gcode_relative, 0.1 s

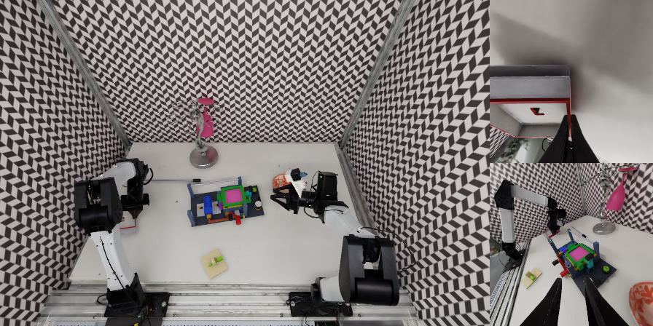R 317 -166 179, 31 93 -21, 89 -36 -28, 33. L 314 404 22, -36 25 -90, 31 -88 -37, 3. Camera -107 -60 880, 63 0 -77, 0 -100 -1

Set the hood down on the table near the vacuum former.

T1 G91 G1 X0.0 Y0.0 Z0.0 A0.0 B0.0 C0.0 S32.3
T2 G91 G1 X-0.2 Y0.0 Z5.8 A0.0 B0.0 C0.0 S0.0
